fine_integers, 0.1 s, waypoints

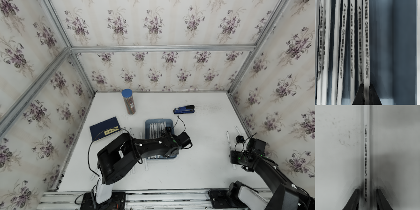R 199 -390 14, 42 -8 -90, -18 -98 1, 23. L 254 -10 23, 41 2 -91, 2 -100 -2, 6. Camera -60 51 789, 65 -1 -76, -2 -100 0
19925,-38983,1436,30088,-2703,6719,2331,25400,-1048,2339,-30511,-271,-6564,616

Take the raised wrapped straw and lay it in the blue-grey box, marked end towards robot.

19686,-38764,1339,30257,-2777,6582,2390,25337,-1108,2363,-30586,-457,-6491,384
